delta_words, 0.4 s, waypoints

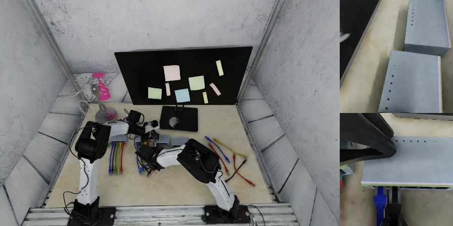R -78 856 481, 2 66 75, 100 0 -3, 6. L -89 839 566, 80 59 10, 12 0 -99, 12. Camera 877, 0 74 67, 100 1 0

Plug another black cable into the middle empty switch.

R up 1 away 7 tipaway 0 close 6 L left 3 down 12 near 3 tipnear 1 tipleft 2 close 1
